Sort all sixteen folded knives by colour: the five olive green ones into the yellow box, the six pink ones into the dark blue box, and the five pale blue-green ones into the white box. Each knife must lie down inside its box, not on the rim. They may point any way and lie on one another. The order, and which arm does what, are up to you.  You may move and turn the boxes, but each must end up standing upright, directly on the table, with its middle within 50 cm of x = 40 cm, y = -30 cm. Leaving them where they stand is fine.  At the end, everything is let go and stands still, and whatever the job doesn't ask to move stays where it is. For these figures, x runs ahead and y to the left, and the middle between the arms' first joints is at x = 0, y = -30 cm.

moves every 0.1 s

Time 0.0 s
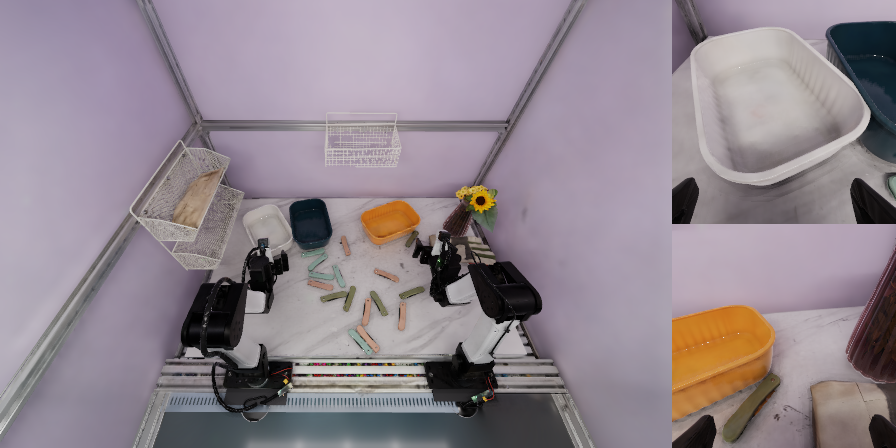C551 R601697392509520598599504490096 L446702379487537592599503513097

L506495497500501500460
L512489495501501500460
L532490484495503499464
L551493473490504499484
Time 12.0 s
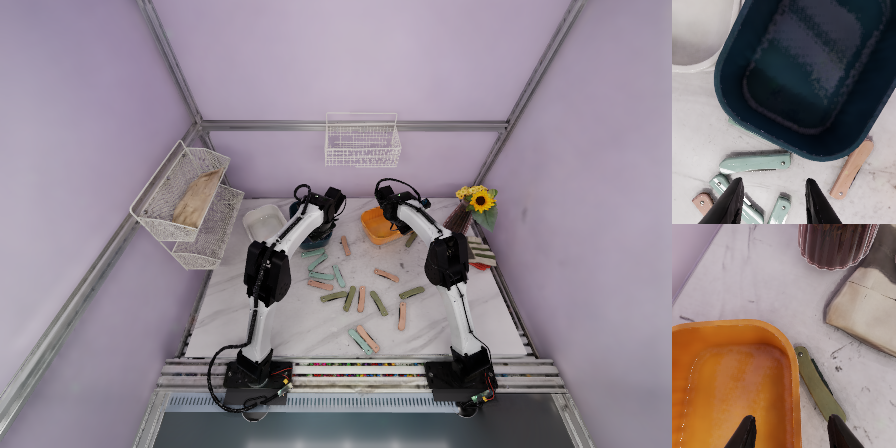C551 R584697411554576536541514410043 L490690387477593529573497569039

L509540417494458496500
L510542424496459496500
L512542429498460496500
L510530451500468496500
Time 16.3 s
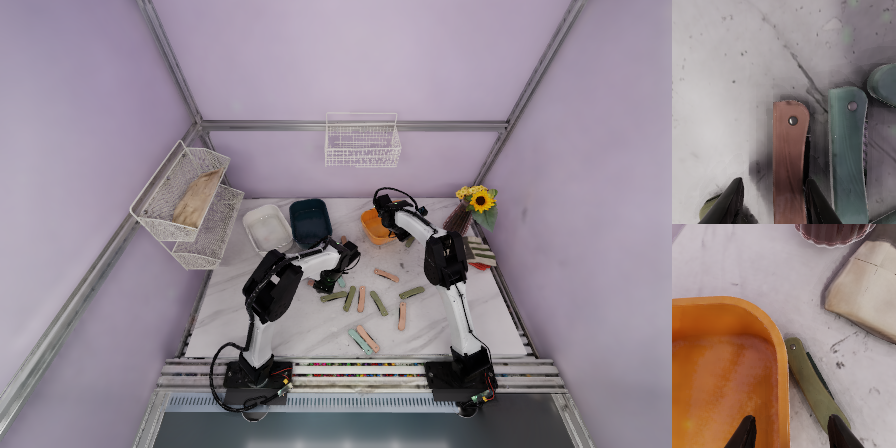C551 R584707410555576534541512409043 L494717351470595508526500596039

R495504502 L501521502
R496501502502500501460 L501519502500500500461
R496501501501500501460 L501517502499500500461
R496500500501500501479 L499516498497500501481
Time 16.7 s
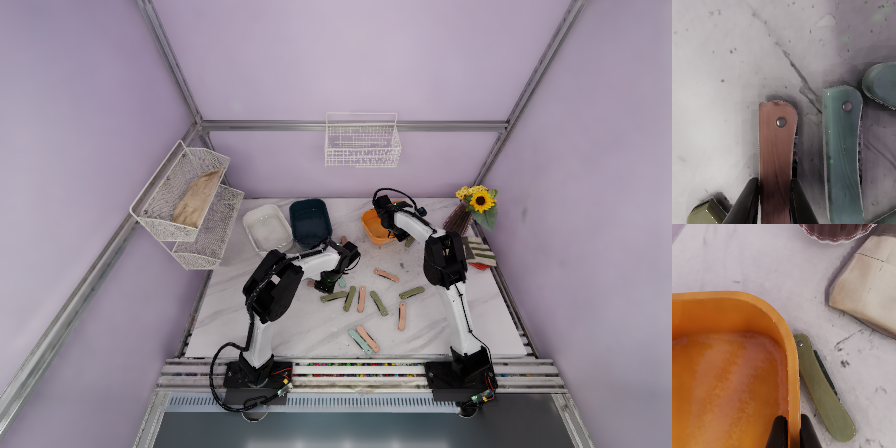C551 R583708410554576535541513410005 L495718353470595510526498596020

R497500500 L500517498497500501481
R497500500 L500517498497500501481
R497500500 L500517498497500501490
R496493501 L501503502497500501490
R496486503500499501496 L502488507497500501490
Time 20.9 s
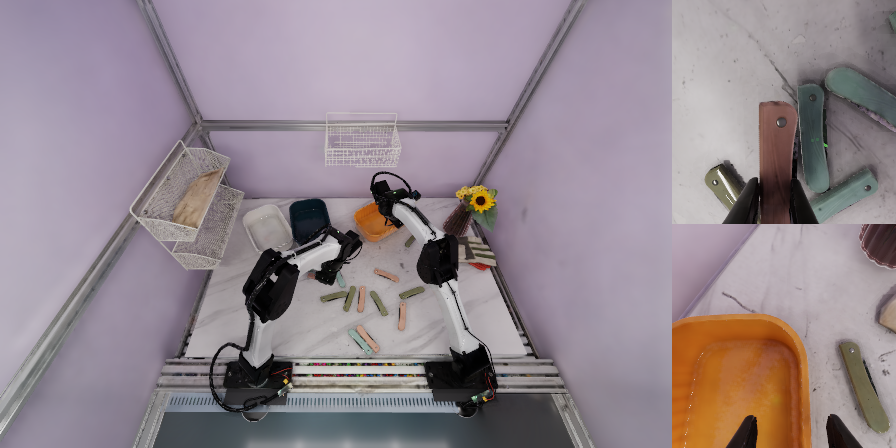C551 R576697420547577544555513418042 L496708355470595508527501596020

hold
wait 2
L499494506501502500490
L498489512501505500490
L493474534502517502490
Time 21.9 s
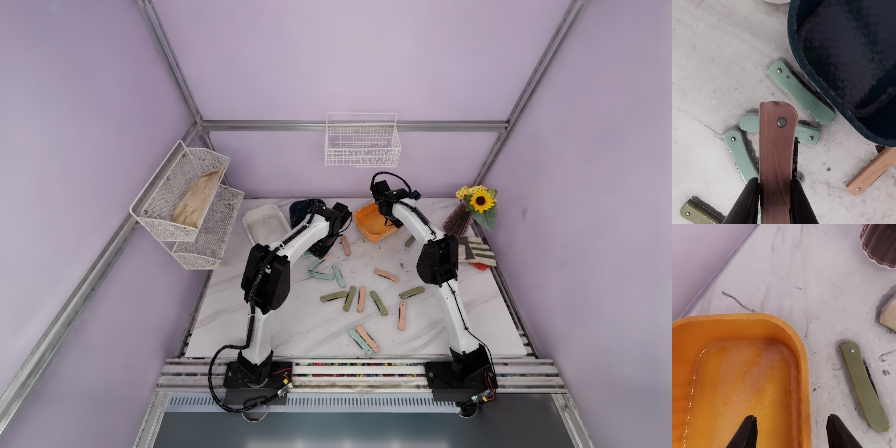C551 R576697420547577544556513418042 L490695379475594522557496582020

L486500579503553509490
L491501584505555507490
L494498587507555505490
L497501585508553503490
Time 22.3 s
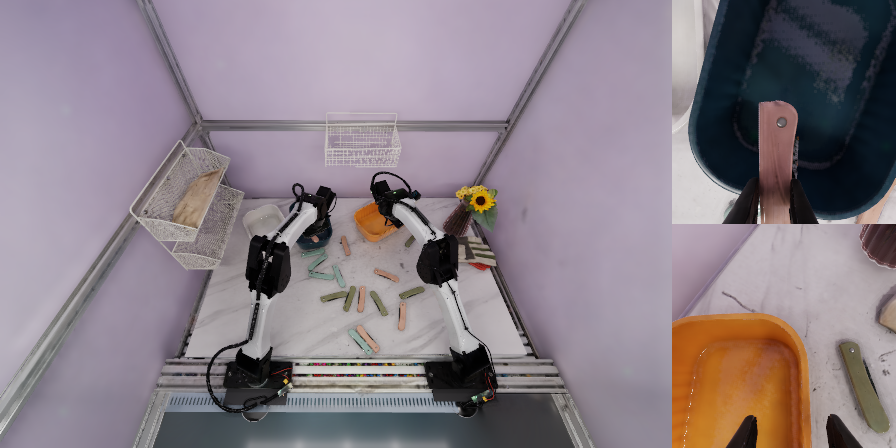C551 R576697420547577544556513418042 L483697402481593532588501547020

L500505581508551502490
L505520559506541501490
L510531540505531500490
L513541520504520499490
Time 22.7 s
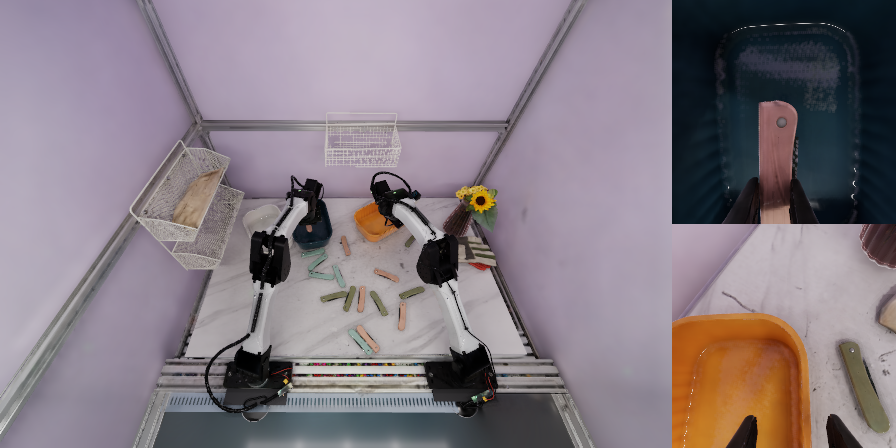C551 R576697420547577544556513418042 L479705418491592537599504516020

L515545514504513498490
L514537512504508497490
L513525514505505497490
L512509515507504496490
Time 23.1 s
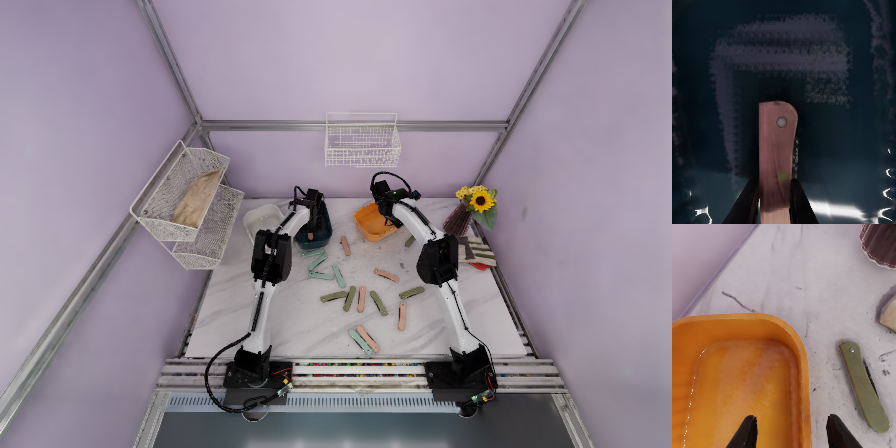C551 R576697420547577544556513418042 L480717418492593535599505509020

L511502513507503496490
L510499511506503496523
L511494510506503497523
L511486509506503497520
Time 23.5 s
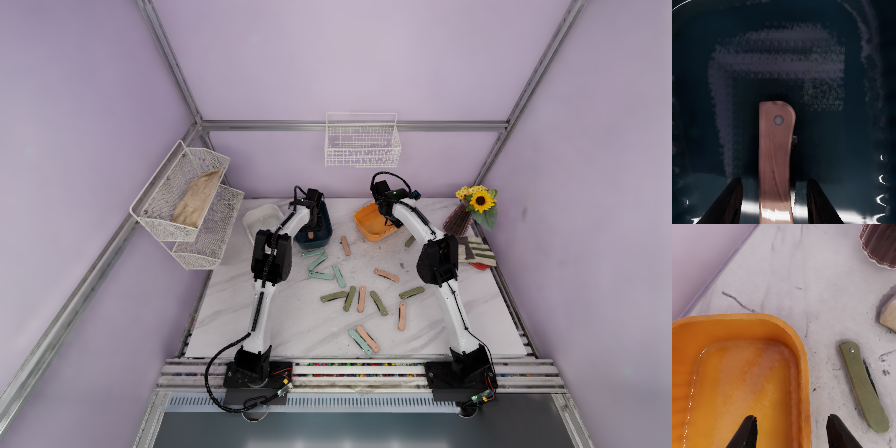C551 R576697420547577544556513418042 L480716419493593537600504509041

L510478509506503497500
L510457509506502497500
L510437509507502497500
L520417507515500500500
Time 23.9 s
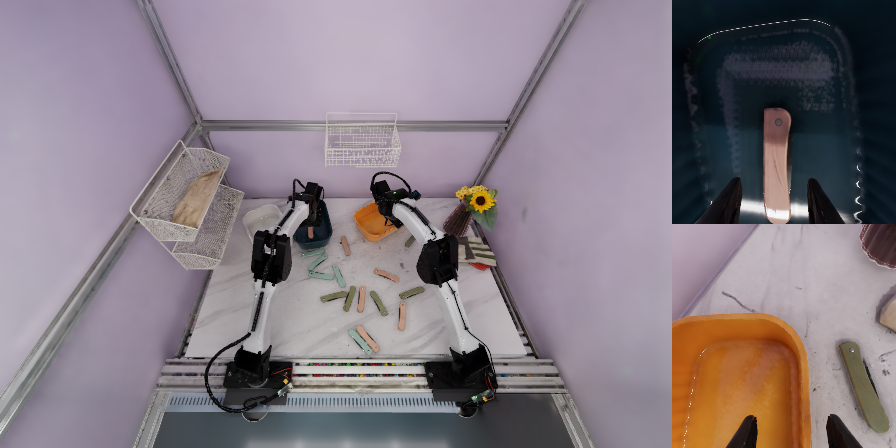C551 R576697420547577544556513418042 L481706421494591540600503509042

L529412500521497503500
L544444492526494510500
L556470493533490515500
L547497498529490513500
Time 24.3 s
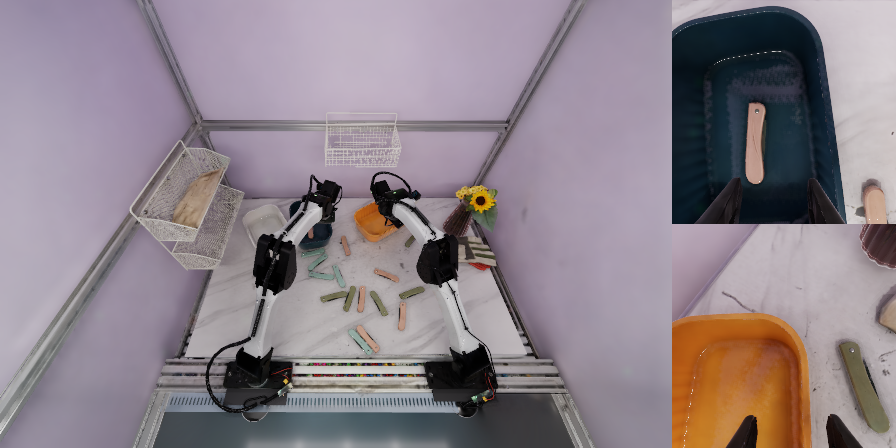C551 R576697420547577544556513418042 L494696416482582555598515511042

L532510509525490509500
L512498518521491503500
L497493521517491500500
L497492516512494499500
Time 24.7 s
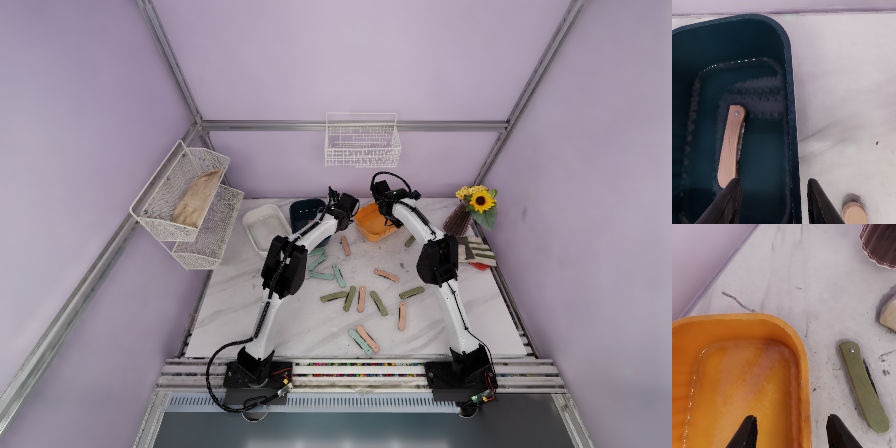C551 R576697420547577544556513418042 L500698416473572564596520518042

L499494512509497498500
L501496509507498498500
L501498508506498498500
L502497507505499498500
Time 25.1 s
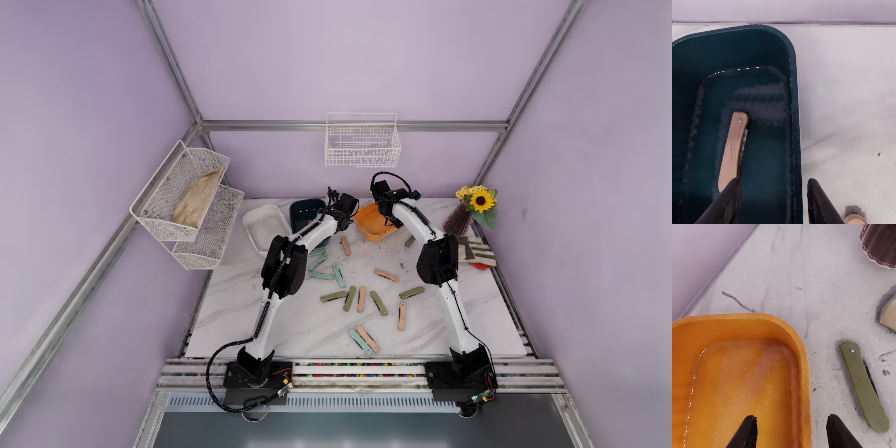C551 R576697420547577544556513418042 L499698418472570566596519521042

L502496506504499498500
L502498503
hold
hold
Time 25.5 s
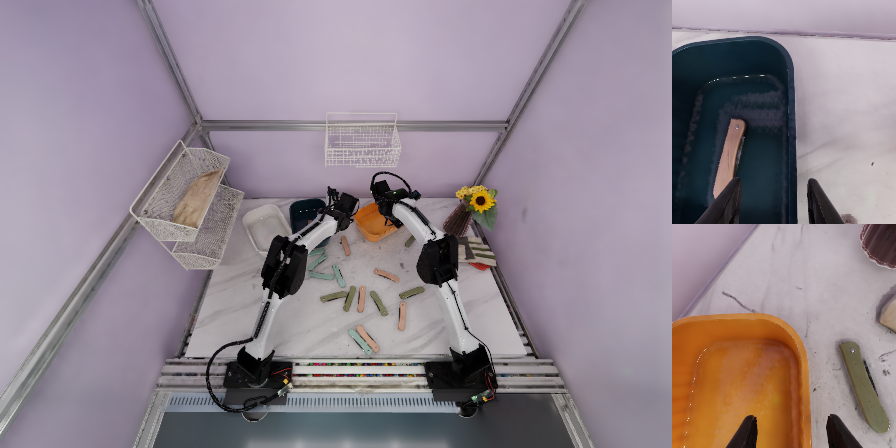C551 R576697420547577544556513418042 L500697419473568568596517522042

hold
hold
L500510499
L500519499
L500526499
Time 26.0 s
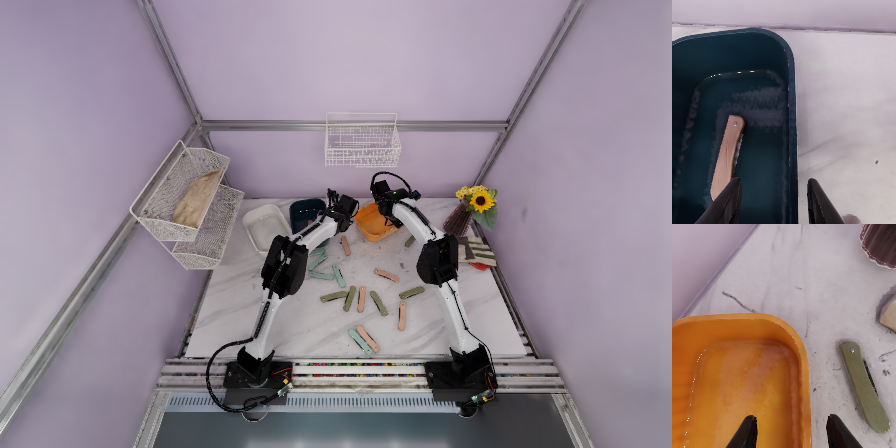C551 R576697420547577544556513418042 L499700418472568568596517522042

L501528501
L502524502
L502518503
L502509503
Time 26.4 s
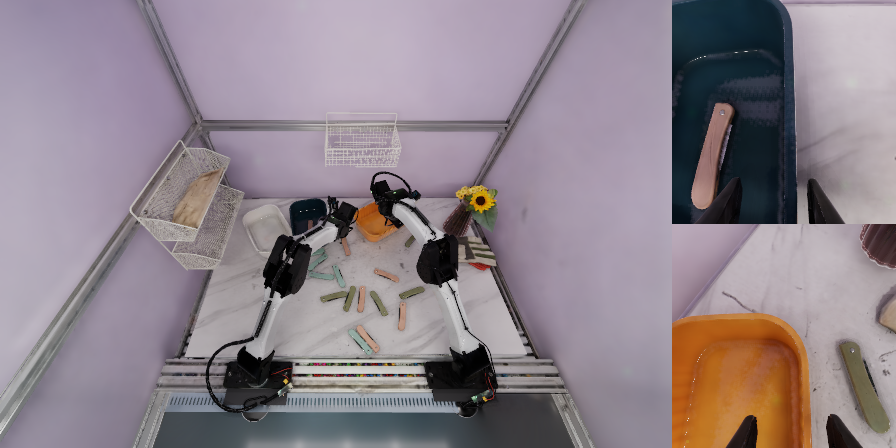C551 R576697420547577544556513418042 L499708418472569567596518522042

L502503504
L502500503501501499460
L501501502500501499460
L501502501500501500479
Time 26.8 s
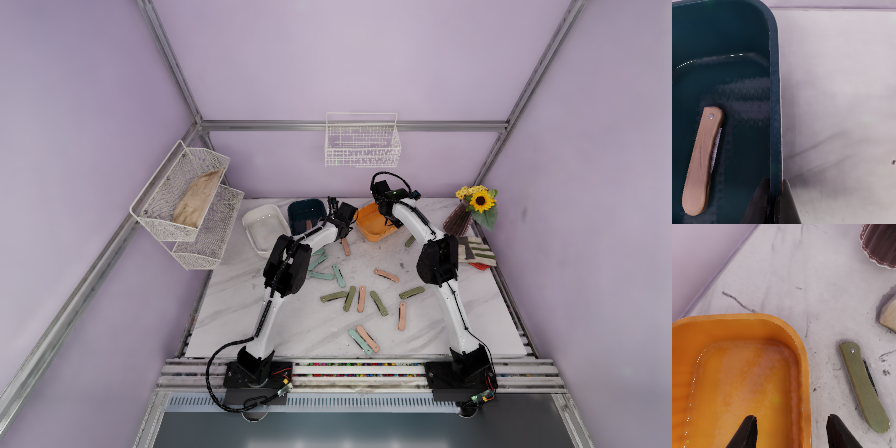C551 R576697420547577544556513418042 L499708419473568568596517522006

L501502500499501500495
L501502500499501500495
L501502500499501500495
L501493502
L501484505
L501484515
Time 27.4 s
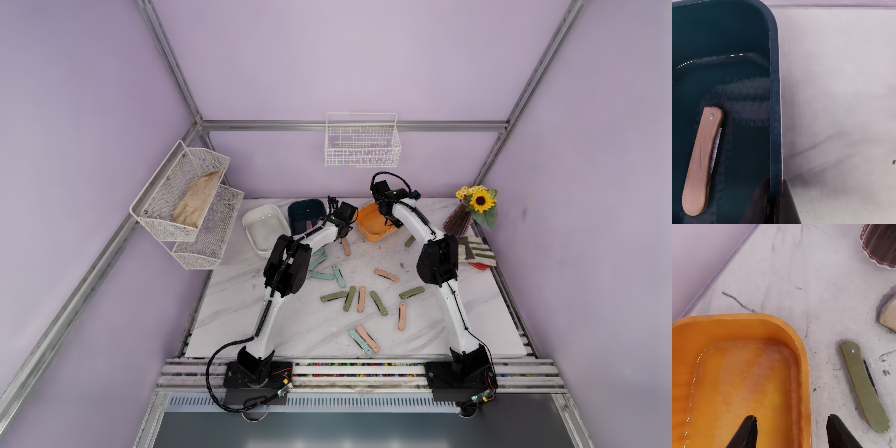C551 R576697420547577544556513418042 L500707419473569567596517522006

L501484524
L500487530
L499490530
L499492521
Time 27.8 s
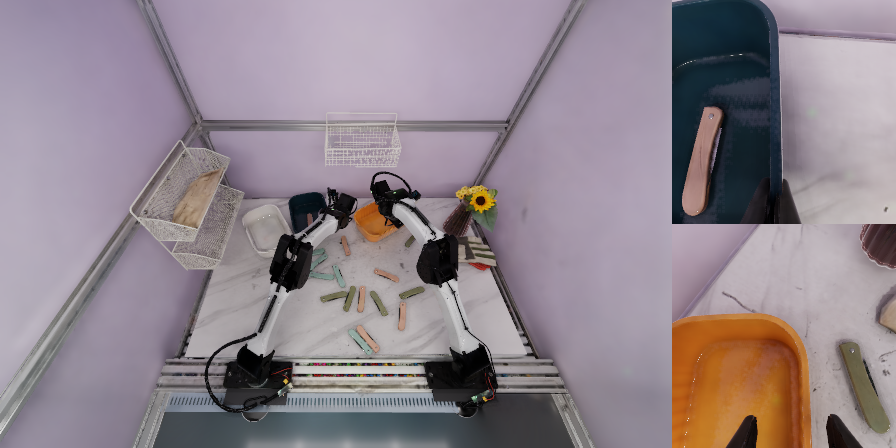C551 R576697420547577544556513418042 L500706429473568568596515523006

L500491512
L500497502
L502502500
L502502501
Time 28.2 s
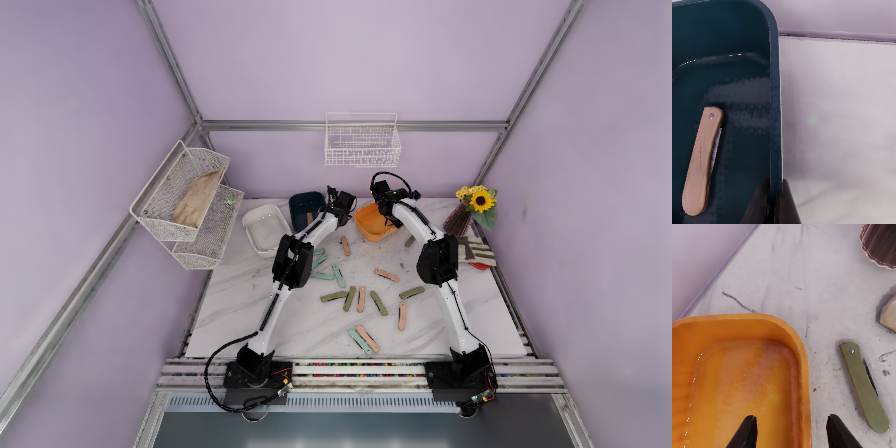C551 R576697420547577544556513418042 L499708431473569567596516522006

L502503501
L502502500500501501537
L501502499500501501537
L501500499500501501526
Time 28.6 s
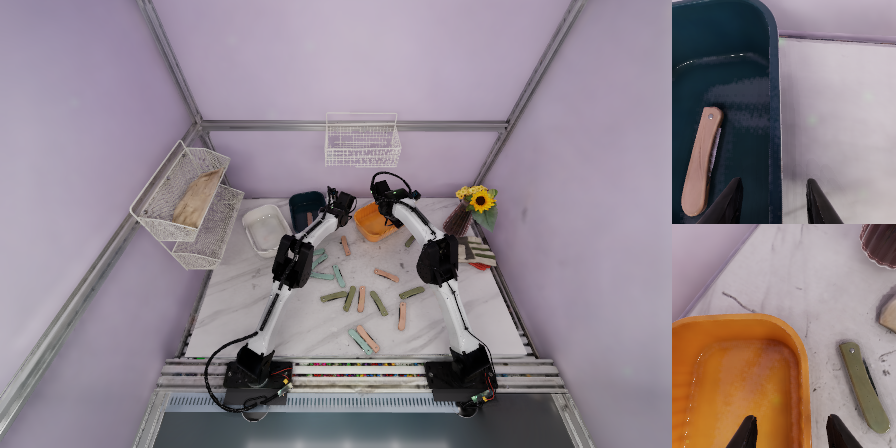C551 R576697420547577544556513418042 L499708431473569568596516522041

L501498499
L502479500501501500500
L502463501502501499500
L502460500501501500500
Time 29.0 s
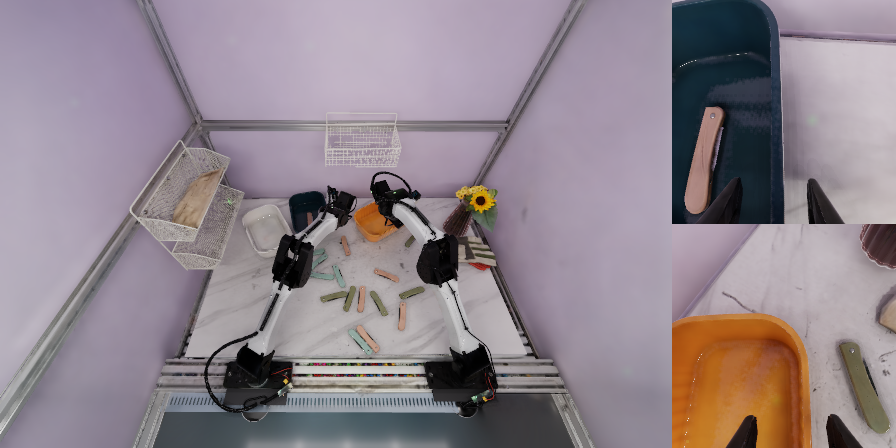C551 R576697420547577544556513418042 L499706431473569568596516522041

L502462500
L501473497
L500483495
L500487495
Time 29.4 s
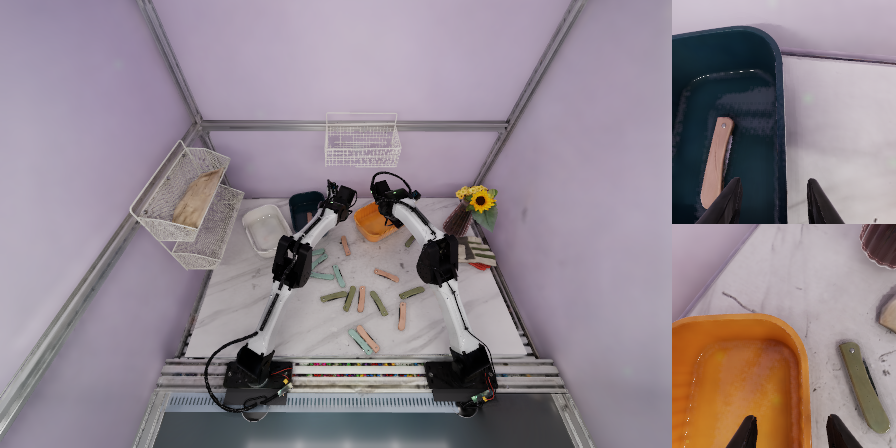C551 R576697420547577544556513418042 L499700432473568568596516522041

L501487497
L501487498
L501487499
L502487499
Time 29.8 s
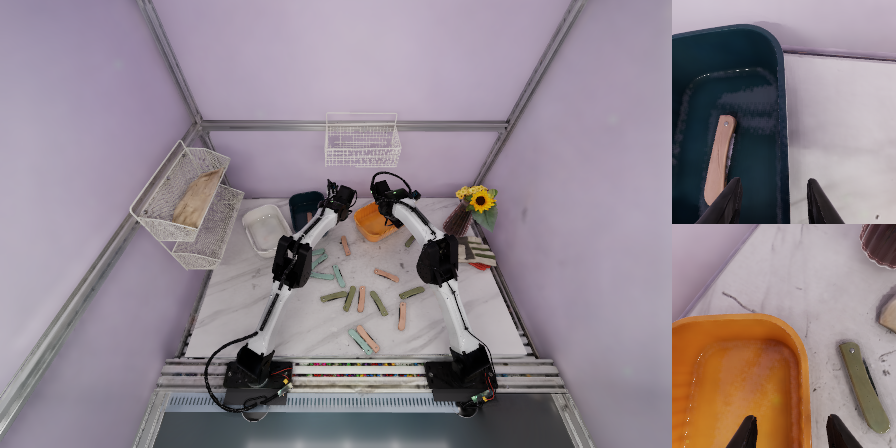C551 R576697420547577544556513418042 L499700431473569567596517522041

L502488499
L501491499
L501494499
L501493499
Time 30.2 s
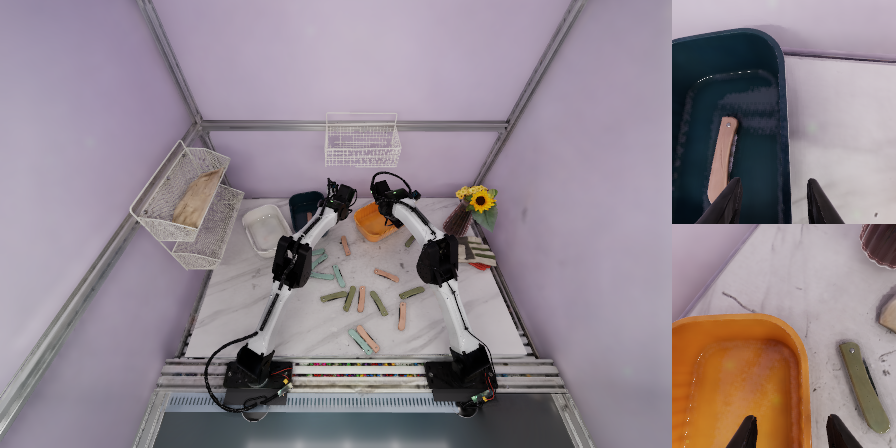C551 R576697420547577544556513418042 L499699431473569567596517521041

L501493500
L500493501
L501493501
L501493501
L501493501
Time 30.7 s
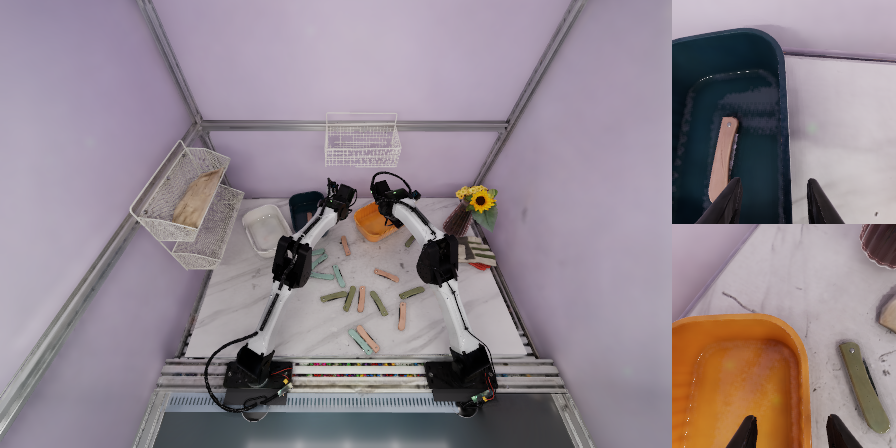C551 R576697420547577544556513418042 L499699431473569567596517521041

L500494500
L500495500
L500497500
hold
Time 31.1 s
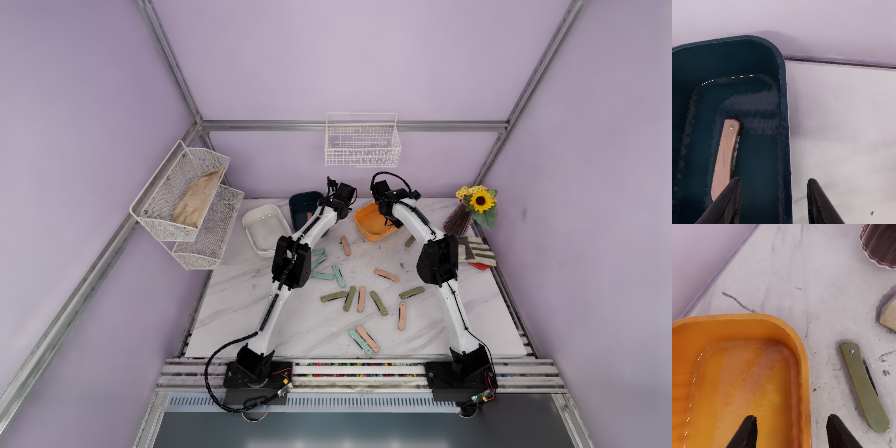C551 R576697420547577544556513418042 L499697431473568568596516521041

L500502500
L500503500
L500503500
L500503500
L500503500
L500503500
L500503500
R500489496502500501500 L503488494501500499495
R501478491504500503500 L505474488503501497495
R504480471501502505500 L511476465500503496500
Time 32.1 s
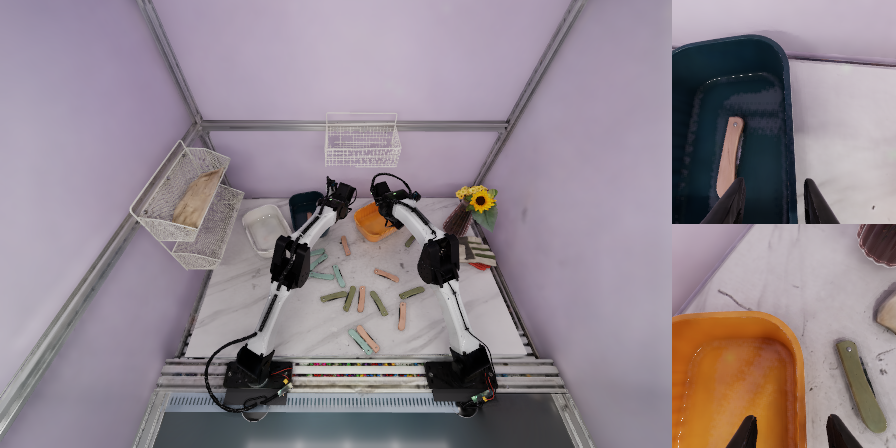C551 R577698418547577543556512418042 L498695429473569568596517521037

R506479455499503507500 L520482446497505495500
R505481441497505510500 L532491431495507493500
R503488435496505512500 L539499426494508492500
R500498430494506513500 L537507424492507492500
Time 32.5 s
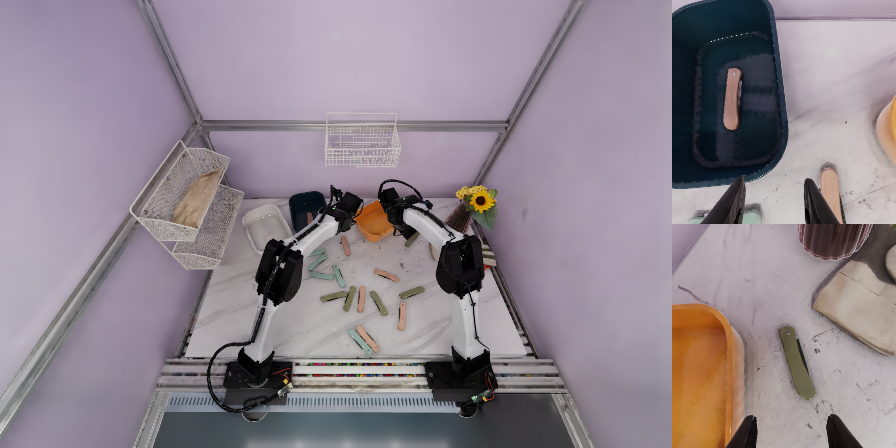C551 R582693400546581537551510414042 L506690406481574565598514512037

R499505427492505513500 L533509424491506492500
R499513426491506514500 L530508424491505493500
R500518425490506514500 L529508421490505493500
R500525424490507514500 L528512419488506494500
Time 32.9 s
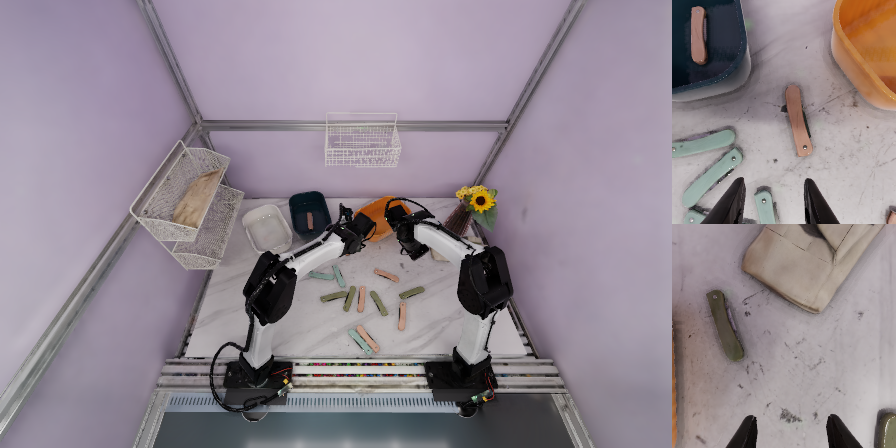C551 R584697377540588527545506411042 L517691382492579560600508502037

R500530424490507514500 L526517417487505495500
R499530427490507513500 L524528416486505496500
R498528432490506512500 L523537415486505497500
R496520451492505510500 L521542417486504498500
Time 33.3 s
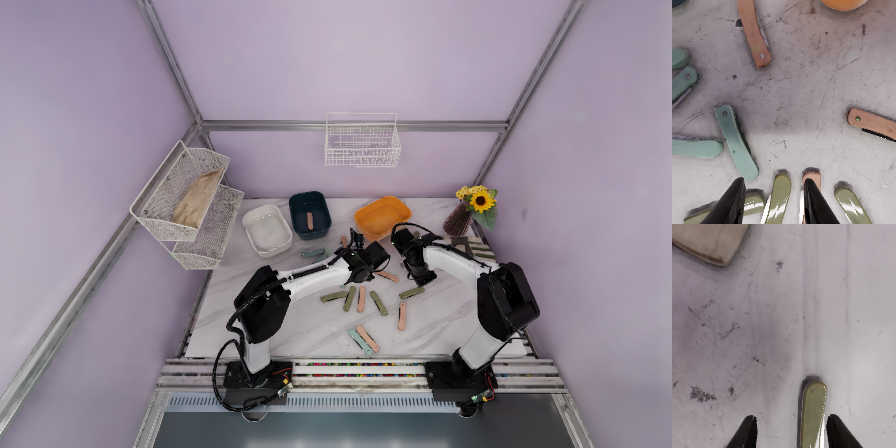C551 R587706355535593515539500408042 L526697355501586551600503492037

R495514466493504508500 L521542421487503498500
R495508481496503506500 L515533443490501498500
R495505487497502505500 L509524462492499499500
R496503488497501504500 L503514483495497499500
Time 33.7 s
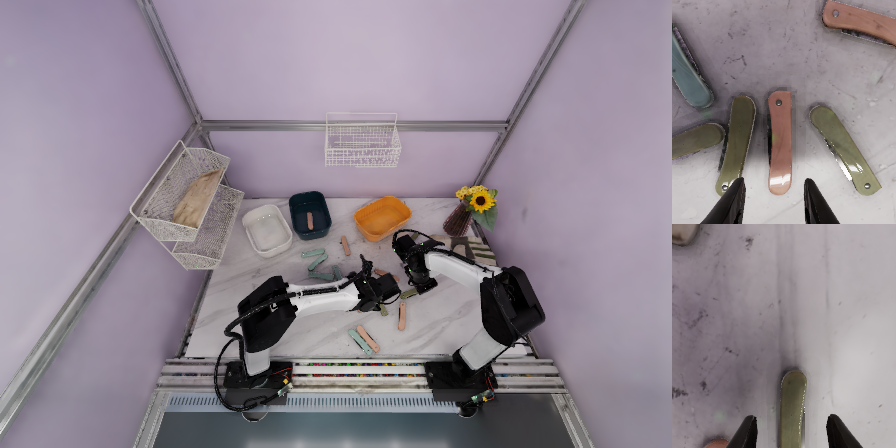C551 R586708351532594513537500407042 L532706337505590543599501486037

R497502489497500503500 L500510493497497500500
R497502489497500503500 L497509496498497501500
R497502489497500503500 L496509496498498502500
R498501490497500502500 L495510496498499503500
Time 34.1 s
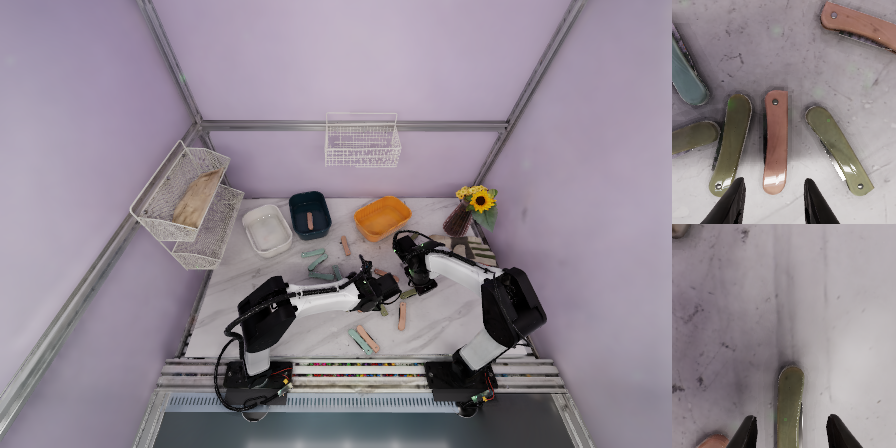C551 R585709350530595512537500407042 L532706337506590543599499488037

R499501493 L495510496498499503500
R500501495 L496509496498499503500
R502501496 L497507497498500503500
R502500497 L497507497498500503500
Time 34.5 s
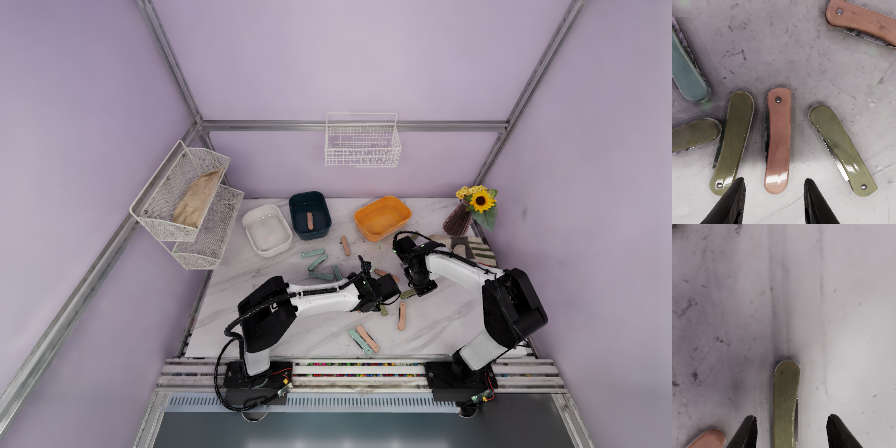C551 R585709348529595511537499407042 L532706337505590542599499489037

R502500498 L498506497498500503500
L498505498
L499502499
hold
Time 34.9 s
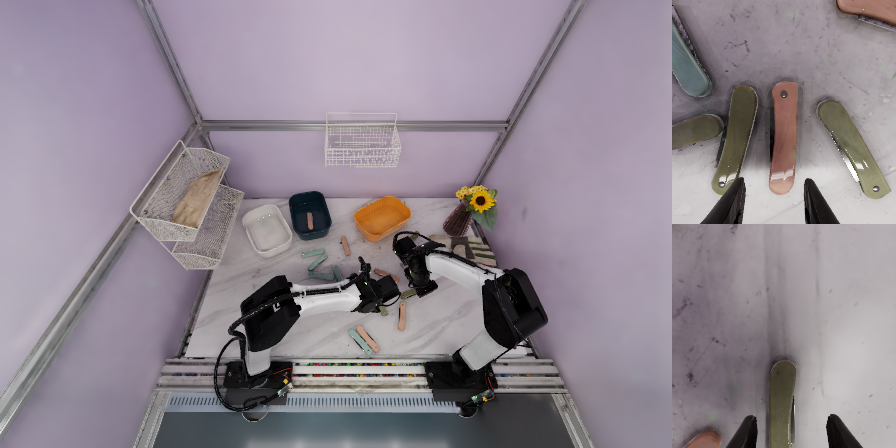C551 R585709348529595510537498407042 L530708336503591541599502490037

L502498500
L502498501
L502498501
L502497501
L502498501
L502498501
